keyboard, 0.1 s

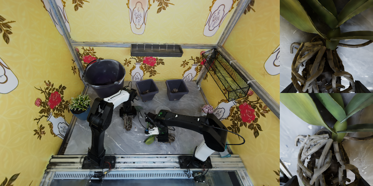R 176 794 291, 21 98 -3, 7 2 100, 75. L -71 796 429, 2 98 -21, 99 1 14, 74. Camera 857, 1 76 65, 100 -2 0

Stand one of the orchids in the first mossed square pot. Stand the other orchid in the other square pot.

R> a1 f6 x1 L> f7 w1 x1
